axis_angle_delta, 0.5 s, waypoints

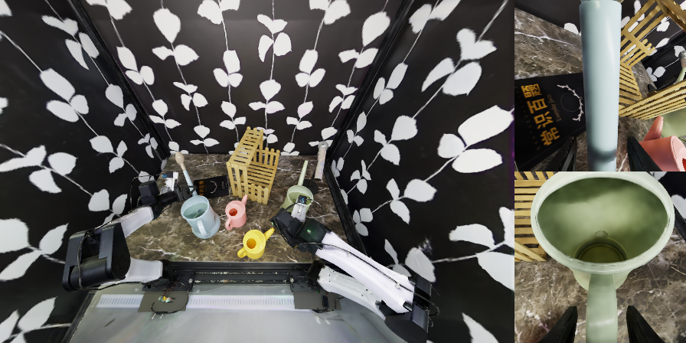R 210 -227 173, 67 -22 -71, -32 -95 0, 49. L 375 270 141, 69 -64 -34, -34 -70 62, 47. Camera -55 -58 799, 64 -1 -77, 0 -100 1

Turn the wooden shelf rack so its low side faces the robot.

right position: -2.2 0.8 5.3; rotation: 0.92 0.14 0.37 8.9; gripper: 5.0
left position: -4.1 3.3 1.3; rotation: -0.02 0.91 -0.40 0.6; gripper: 4.8
